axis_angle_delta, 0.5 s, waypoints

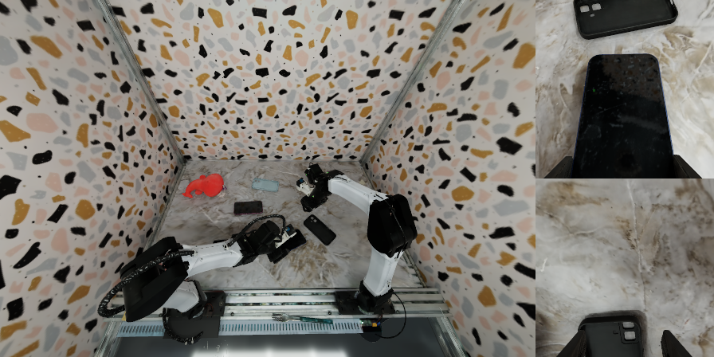R 373 -154 70, 11 9 -99, 54 -84 -2, 57. L 198 -13 66, 30 -62 -73, -90 -45 1, 71. Camera -54 61 794, 64 -2 -77, -1 -100 1

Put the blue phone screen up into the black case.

right position: -3.5 -0.6 -2.4; rotation: 0.09 -0.39 0.92 8.7; gripper: 9.4
left position: -0.1 0.1 0.3; rotation: -0.85 -0.52 0.00 12.9; gripper: 5.6
